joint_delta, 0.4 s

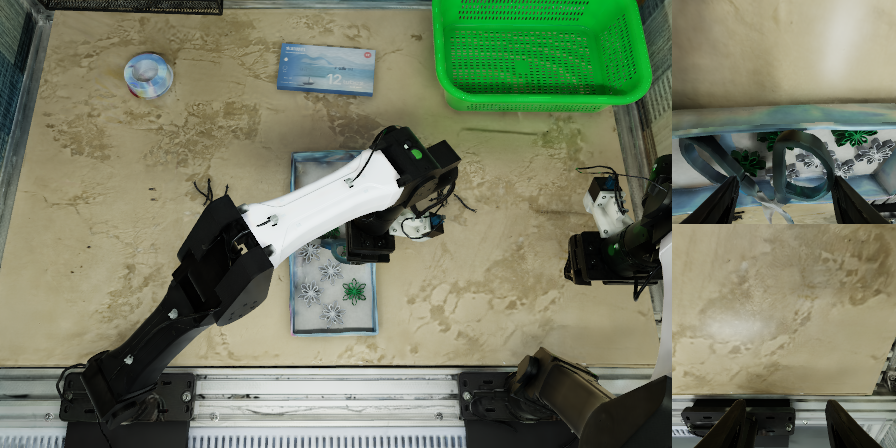R joints -25 71 56 -74 -1 -25, 173 -385 128, -1 0 -100, 0 -100 0, 55. L joints -57 141 128 -90 -4 32, 240 -46 64, -9 22 -97, -100 -2 8, 70. Camera 1 -2 870, 31 -1 -95, 0 -100 1

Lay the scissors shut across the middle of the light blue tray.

R500500500500500500501 L499491507521475495501
